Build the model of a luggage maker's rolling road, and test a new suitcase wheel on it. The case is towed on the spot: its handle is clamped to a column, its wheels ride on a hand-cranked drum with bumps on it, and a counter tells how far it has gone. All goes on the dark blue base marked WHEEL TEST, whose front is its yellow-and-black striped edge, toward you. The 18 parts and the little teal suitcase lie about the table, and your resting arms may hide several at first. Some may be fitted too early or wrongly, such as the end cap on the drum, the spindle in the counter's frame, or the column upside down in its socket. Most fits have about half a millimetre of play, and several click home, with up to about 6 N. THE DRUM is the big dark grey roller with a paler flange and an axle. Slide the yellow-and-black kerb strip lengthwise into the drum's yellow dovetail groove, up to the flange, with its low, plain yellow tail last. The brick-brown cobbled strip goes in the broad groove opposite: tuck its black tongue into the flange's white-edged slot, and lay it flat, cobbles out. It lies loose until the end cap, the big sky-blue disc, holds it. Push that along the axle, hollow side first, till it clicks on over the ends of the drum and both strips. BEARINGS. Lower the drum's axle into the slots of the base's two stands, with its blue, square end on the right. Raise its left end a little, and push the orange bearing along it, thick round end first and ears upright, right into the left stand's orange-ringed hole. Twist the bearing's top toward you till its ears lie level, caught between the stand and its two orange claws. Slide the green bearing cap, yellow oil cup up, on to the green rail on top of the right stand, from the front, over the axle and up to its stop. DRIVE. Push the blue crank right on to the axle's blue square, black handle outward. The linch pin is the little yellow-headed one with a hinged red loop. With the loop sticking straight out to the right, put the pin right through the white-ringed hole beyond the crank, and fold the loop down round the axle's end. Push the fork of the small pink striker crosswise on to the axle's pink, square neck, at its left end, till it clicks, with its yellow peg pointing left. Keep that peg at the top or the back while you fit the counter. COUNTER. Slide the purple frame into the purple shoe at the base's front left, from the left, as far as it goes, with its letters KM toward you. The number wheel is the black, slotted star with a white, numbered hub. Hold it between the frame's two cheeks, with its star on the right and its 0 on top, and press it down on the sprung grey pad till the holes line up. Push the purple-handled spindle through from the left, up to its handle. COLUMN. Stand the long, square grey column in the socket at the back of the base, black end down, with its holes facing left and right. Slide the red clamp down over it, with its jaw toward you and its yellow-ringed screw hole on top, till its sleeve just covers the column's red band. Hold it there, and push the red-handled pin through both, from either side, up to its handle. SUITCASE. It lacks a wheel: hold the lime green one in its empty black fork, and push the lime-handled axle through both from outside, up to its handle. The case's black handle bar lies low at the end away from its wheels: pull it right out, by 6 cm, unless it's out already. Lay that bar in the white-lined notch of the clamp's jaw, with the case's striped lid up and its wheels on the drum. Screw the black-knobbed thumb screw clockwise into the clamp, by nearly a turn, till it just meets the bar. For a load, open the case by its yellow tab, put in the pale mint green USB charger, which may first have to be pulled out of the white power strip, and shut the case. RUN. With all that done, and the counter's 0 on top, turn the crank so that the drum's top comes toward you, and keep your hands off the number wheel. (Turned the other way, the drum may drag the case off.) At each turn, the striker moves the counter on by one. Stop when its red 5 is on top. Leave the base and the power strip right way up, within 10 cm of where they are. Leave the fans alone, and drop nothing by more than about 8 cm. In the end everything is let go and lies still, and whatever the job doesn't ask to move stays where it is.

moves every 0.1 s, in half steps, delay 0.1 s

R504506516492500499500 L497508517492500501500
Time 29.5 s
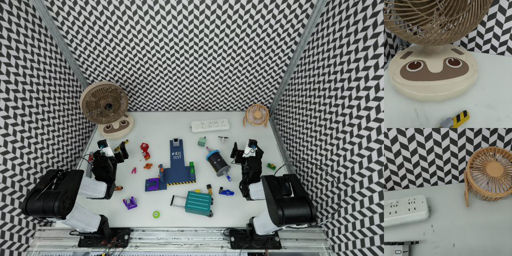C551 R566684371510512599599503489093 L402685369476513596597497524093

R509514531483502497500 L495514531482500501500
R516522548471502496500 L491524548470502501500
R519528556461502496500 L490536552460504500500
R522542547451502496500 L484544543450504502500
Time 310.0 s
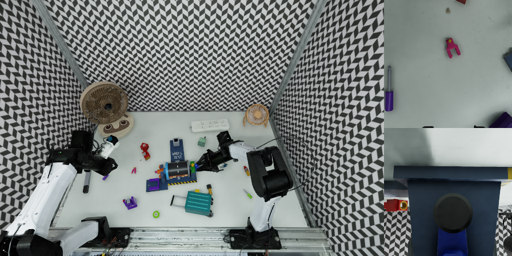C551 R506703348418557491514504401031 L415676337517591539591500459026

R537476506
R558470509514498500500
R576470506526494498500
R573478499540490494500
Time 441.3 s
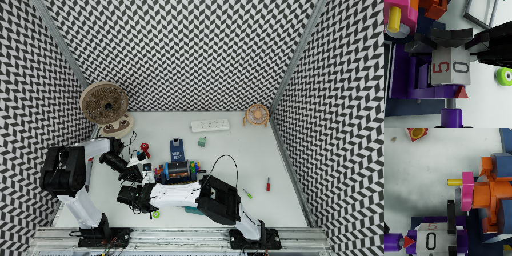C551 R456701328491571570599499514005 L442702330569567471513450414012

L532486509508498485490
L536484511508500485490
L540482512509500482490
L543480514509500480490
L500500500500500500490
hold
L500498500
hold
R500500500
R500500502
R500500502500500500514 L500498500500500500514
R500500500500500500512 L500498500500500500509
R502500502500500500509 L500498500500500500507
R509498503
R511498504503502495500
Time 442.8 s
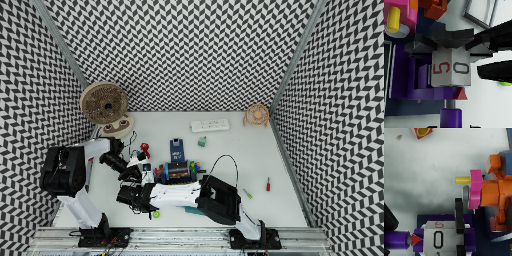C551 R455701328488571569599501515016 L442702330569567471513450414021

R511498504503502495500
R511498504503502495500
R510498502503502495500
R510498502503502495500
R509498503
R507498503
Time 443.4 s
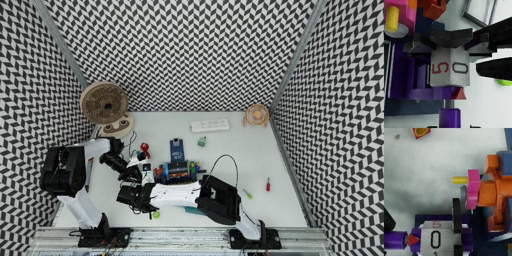C551 R456701328489571569599500515016 L442702330569567471513450415021

R504498501
hold
hold
hold
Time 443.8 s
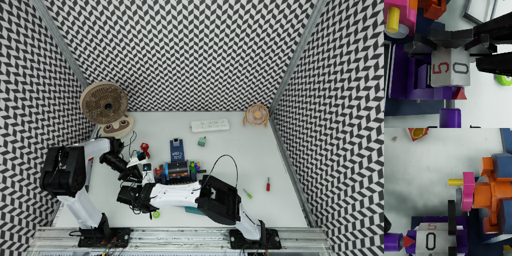C551 R456700328491571570599499514016 L442702330569567471513450415021

hold
L500500500500500500479
L500500500500500500479
L500500500500500500489
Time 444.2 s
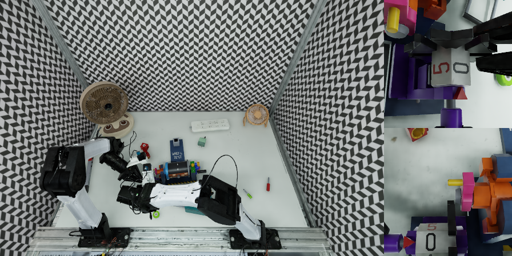C551 R456700328491571570599499514016 L442702330569567471513450415012

L500500500500500500489
L500500500500500500489
L506498501502500500490
L510496502504500497490
L512496502
L515496504
L519494505503500495490
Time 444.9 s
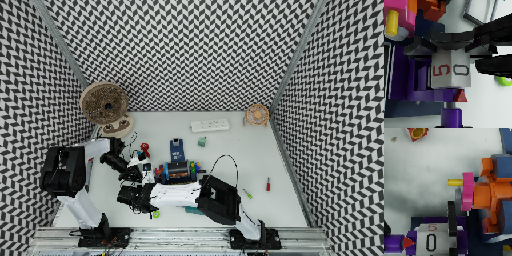C551 R456700328491571570599499514016 L443702330568567471513450414012

L521492505505500493490
L519488507504498489490
L524486508506498487490
L526484510506498485490
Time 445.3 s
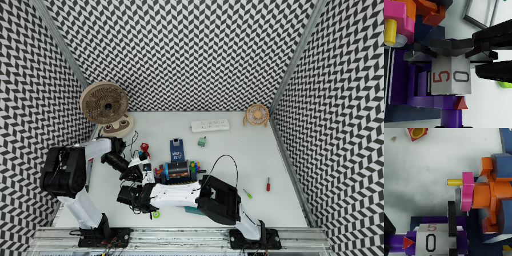C551 R456701328491571570599499514016 L443702331568568471513451414012

L530482511505498483490
L534480511507498481490
L538478512507498481490
L538478512507498481490
L536478513507498479490
L500500500500500500490
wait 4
R498500500
R500488486
R500474472
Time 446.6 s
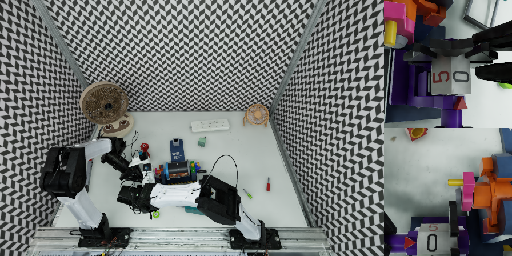C551 R456701328491571570599499514016 L444702331568568471513451414012

R524456482497500496500
R541440494495500493500
R536448500495500495500
R553462516492500489500 L502500500500500500514
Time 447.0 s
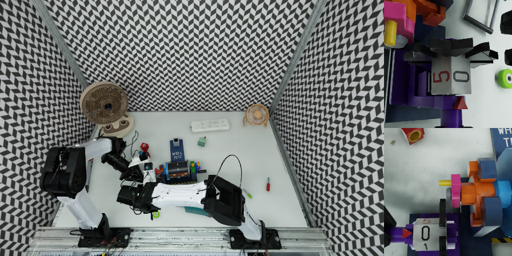C551 R459694326491571570599499514016 L444702331568568471513451414012

R563482529487498484500 L502500500500500500514
R575494537485498480500 L502500500500500500512
R578490534483496480500 L489492506
R577488526481492483500 L477484510
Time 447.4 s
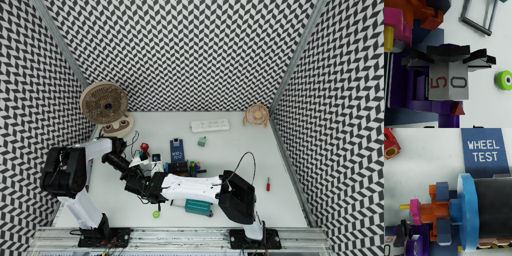C551 R469688332496573568599496510016 L444701330568567471512451414025

R574488521481490483500 L469478511
R575490517481488483500 L457486511497494507513
R577492514479488483500 L445494513496488513513
R576496508479488483500 L439500513495486517507
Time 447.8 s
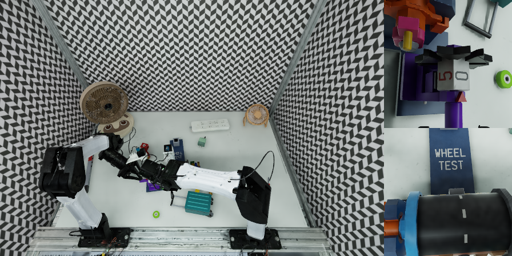C551 R482683338499577563599492511016 L441698334569567474514452413034

R578496506479488485500 L438512516495482521500
R579498502480486487500 L438520516494478525500
R579498500478486487500 L439528513494476527500
R579500498478486489500 L438530520496474529500
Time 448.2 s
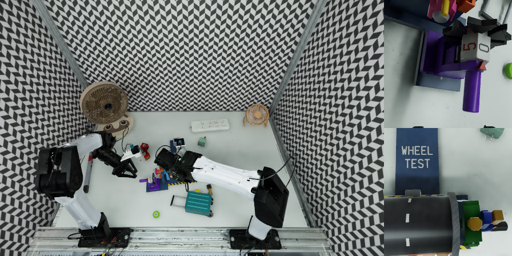C551 R496680341502582558599488512016 L434698336567571479525451416037

R578502496476486490500 L437530522498472529500
R576506492476484490500 L436532520496472529500
R577508490476484492500 L434534520496470529500
R577510488477482494500 L434534518496470529500
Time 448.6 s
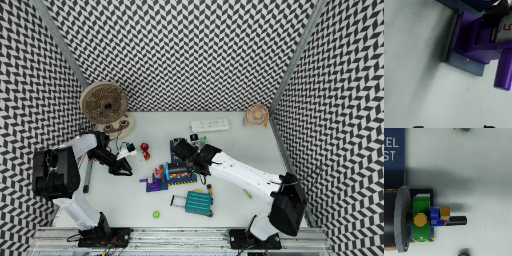C551 R510678342504585552598487514016 L427700340562577487541454421037

R575512486475482494500 L434532516498470529500
R573510485475480498500 L432530517498468529500
R570512483476476500500 L432530517498468529500
R570514481476476500500 L432528517498468527500
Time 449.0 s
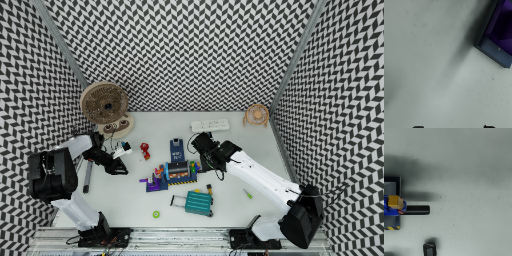C551 R525677342504589545598487517016 L419702343556583494556457429037

R568514481478474503500 L429528515498466527500
R566514482479470507500 L427526515498466527500
R562516480481470509500 L429526513498466527500
R560510483486466512500 L427524513498466527500
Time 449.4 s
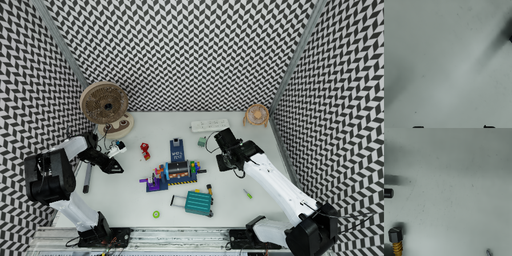C551 R541677341501592539597489521016 L412704345549587501570462439037

R556508485492462515500 L427524511498464527500
R553506488495462517500 L427522511500466524500
R549502490502460516500 L419520513500460526500
R543498493507458517500 L411520512500456528500
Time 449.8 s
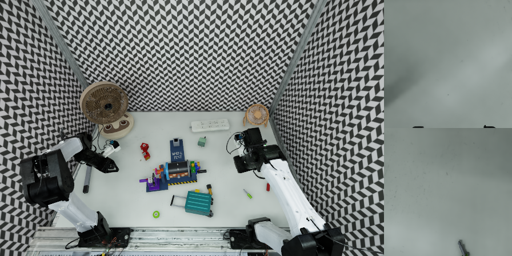C551 R556677339495593537596494527016 L404706347541591507581467451037

R520500497506462515500 L403520511501450530500
R492500501504468512500 L398518510501448532500
R470502503502472510500 L396514508501448532500
R472504502500480510500 L396512506503446532500
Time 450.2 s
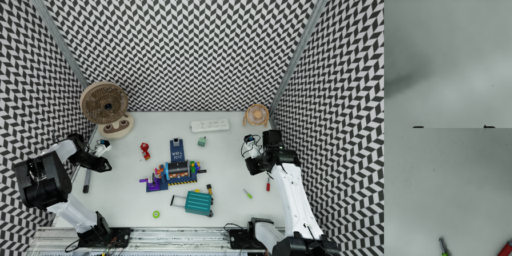C551 R563676338489591540593496535016 L393707348530594515592475471037

R476506502500484510500 L395510504503446532500
R478506501499486508500 L397508500503448530500
R482504503499490508500 L417508501502460526500
R488502504499494504500 L425506500504464524500
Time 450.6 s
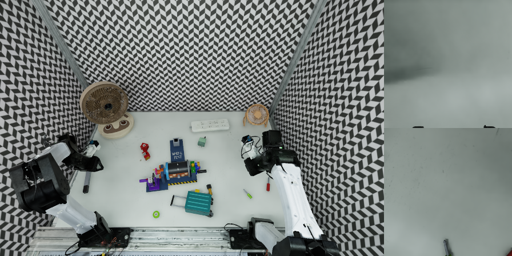C551 R561677338484591539591498541016 L381707348517596521599485493037

R493502505 L431504499503466522500
R497502505 L431502497503468522500
L433502496503470522500
R503496504 L447504498503478518500
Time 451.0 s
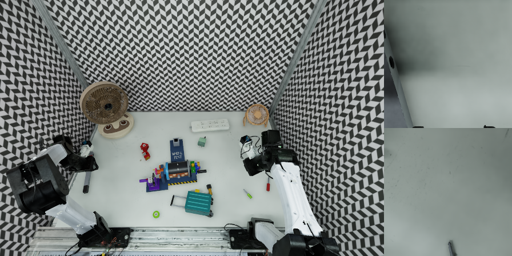C551 R560677338482591538590500543016 L375707348509597523599489506037

R503496504 L453504497503480518500
R503496504 L453502497503480518500
R503496504 L451502496503480518500
R503496504 L449500496503480518500
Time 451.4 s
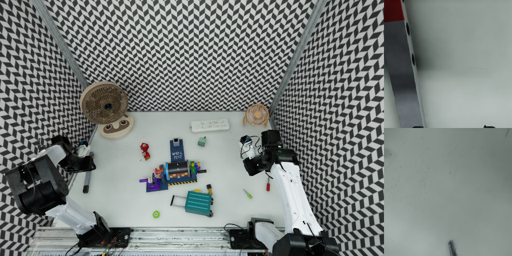C551 R560677338482591537590500543016 L372707348505597524599492513037

R503496504 L448500494503480518500
R502496502 L453502495502482516500
R502496502 L459502496502486516500
R502496502 L465502497502488514500
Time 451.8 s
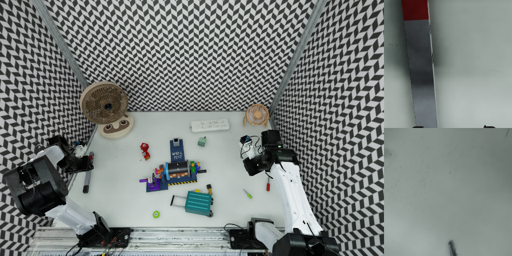C551 R560677338482591537590500543016 L369707347502597525598494518037

R502496502 L467502497502490514500
L469502497502490514500
L469502497502492514500
L473502498502494512500
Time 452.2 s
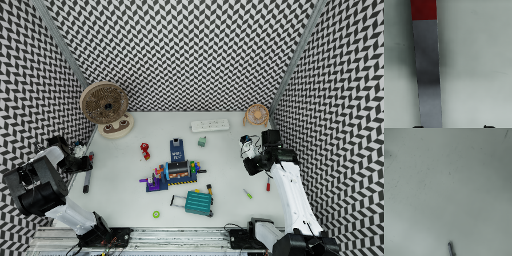C551 R560677338482591538590500543016 L368707347499597525598495520037

L480500501501496508500
L488500502
L496500501
hold
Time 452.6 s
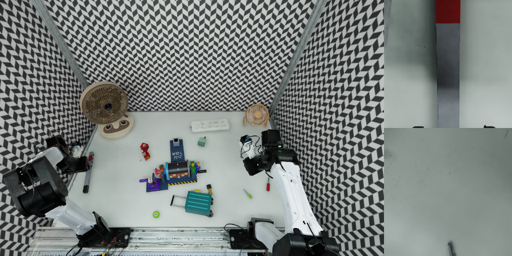C551 R560677338482591538590500543016 L365707347494597525597500523037

hold
hold
L503520506
L504534510
L504542510
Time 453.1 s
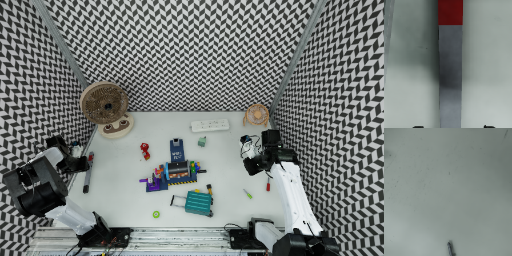C551 R560677338482591538590500543016 L365708347494596526597500523037

L504548512
L504546512
L504540512
L504536510
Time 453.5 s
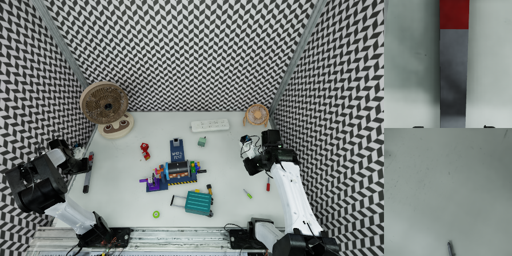C551 R560677338482591538590500543016 L364712348494596526597500524037

L505530507
L505530507
L507532507495504497500
L507536505495504497500
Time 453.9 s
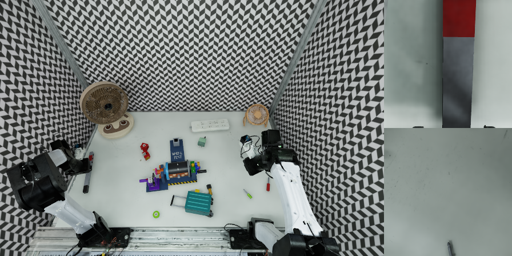C551 R560677338482591538590500543016 L363715349493596527597500524037

L509532505495504497500
L509524503496504499500
L510518502
L510518500495504497500
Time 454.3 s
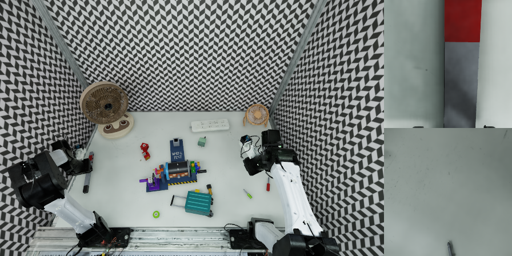C551 R560677338482591538590500543016 L363717350493596527597500524037

L512518500495504497500
L512518500495504497500
L510516500495504497500
L508510501
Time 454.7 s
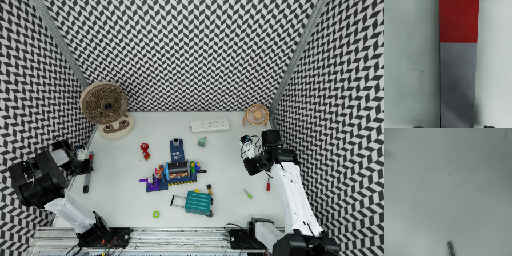C551 R560677338482591538590500543016 L364718350494596526597500524037

L504504499
hold
hold
hold
L500498500500500500470
